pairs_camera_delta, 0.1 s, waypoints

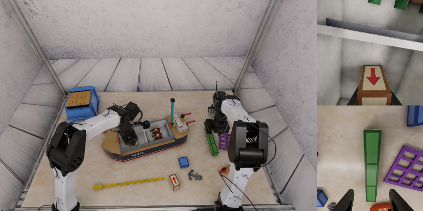R 280 144 917, 0 66 75, 100 -6 4, 56. L -138 183 927, 13 62 78, 45 66 -60, 30. Camera 865, -1 -66 -75

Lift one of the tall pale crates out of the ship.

R: position x=+1 y=+0 z=+0 rotation rx=+0.1 ry=+0.1 rz=-0.1 grip=+1 | L: position x=-1 y=-11 z=-14 rotation rx=+0.7 ry=-0.1 rz=-0.2 grip=-10
